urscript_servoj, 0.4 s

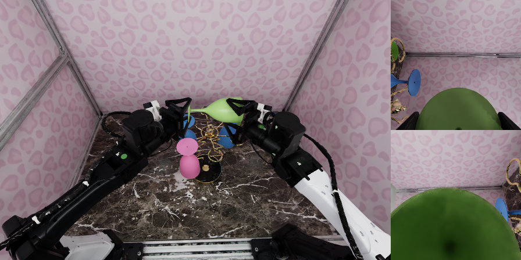R joints 26 62 64 -5 -13 90, 323 -106 422, 77 63 -5, -5 -1 -100, 93. L joints -41 73 72 0 -1 -89, 332 25 431, 77 -64 -3, 3 -2 100, 74. Camera -102 16 858, 64 -2 -77, -3 -100 0
servoj([0.4458, 1.0754, 1.1177, -0.0865, -0.2321, 1.5791]) # right
rq_move(1) # right
servoj([-0.7076, 1.2714, 1.2540, -0.0058, -0.0248, -1.5615]) # left
rq_move(53) # left

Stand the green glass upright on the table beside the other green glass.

servoj([0.4464, 1.0774, 1.1305, -0.0614, -0.2290, 1.5832]) # right
servoj([-0.7019, 1.2725, 1.2585, -0.0013, -0.0046, -1.5613]) # left
rq_move(86) # left
